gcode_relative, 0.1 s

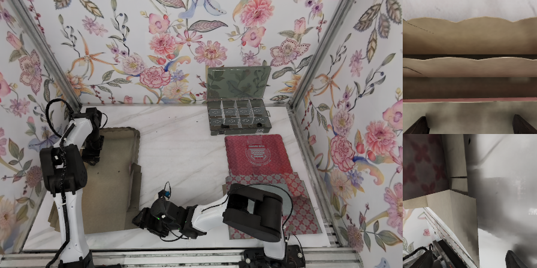R 153 139 46, 18 78 -60, -14 -59 -80, 70. L 480 371 21, 0 27 -96, 100 -1 0, 81. Camera -108 -28 900, 60 -8 -79, -11 -99 2

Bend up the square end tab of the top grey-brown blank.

T1 G91 G1 X0.0 Y0.0 Z0.0 A0.0 B0.0 C0.0 S70.1
T2 G91 G1 X0.0 Y-0.1 Z-0.6 A0.0 B0.0 C0.0 S80.2
